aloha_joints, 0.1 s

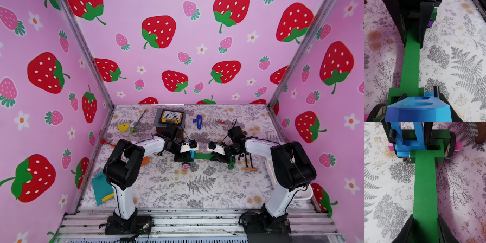R joints 16 103 55 -23 -41 -63, 314 -102 46, 8 71 -70, 99 -10 1, 28. L joints -27 109 65 -22 46 58, 305 15 70, -8 -76 -64, -99 10 1, 40. Camera -122 61 885, 64 0 -77, -1 -100 -1
[-0.468, 1.894, 1.135, -0.377, 0.800, 1.011, 0.43, 0.275, 1.795, 0.957, -0.408, -0.717, -1.093, 0.30]

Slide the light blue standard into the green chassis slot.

[-0.462, 1.902, 1.143, -0.333, 0.776, 1.007, 0.59, 0.282, 1.792, 0.954, -0.409, -0.718, -1.091, 0.00]
